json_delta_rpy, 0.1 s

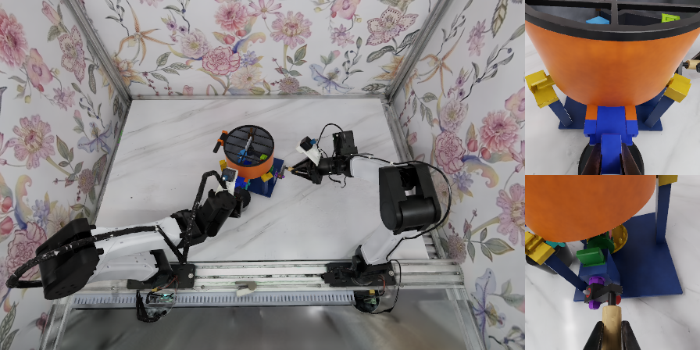R 327 -119 91, 18 85 -49, 91 -34 -25, 14. L 240 79 126, 83 -32 -46, -35 -94 2, 14. Camera -159 4 903, 50 -1 -87, -1 -100 0

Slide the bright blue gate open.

{"right": {"grip": 0.00}, "left": {"position": {"x": 0.8, "y": 0.1, "z": 0.8}, "grip": 0.12}}
